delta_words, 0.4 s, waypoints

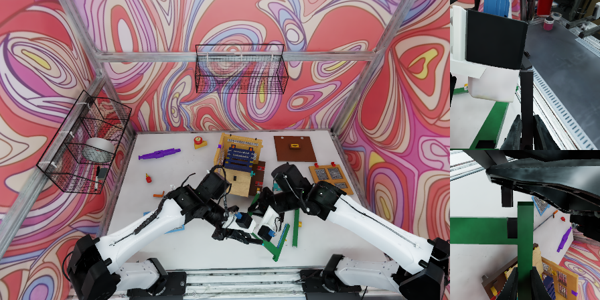R 88 678 296, -69 72 9, -65 -67 35, 14. L 59 668 203, 77 50 -40, -46 -1 -89, 12. Camera 905, 0 77 63, 100 1 0

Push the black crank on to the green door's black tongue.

R right 0 tipaway 0 close 14 L right 1 up 2 away 1 tipaway 0 close 12
